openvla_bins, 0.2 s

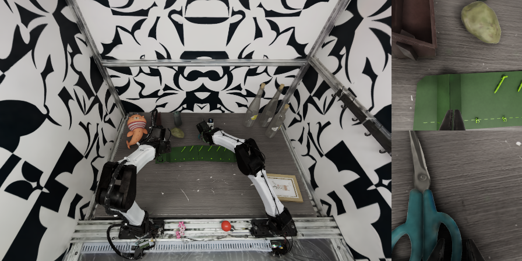R 91 42 1107, 12 1 99, 99 11 -12, 23. L -179 95 954, 4 8 100, 99 -10 -3, 0. Camera 905, 1 -62 -78

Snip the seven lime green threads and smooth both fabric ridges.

127 122 118 129 124 129 65 128 128 128 128 128 128 0
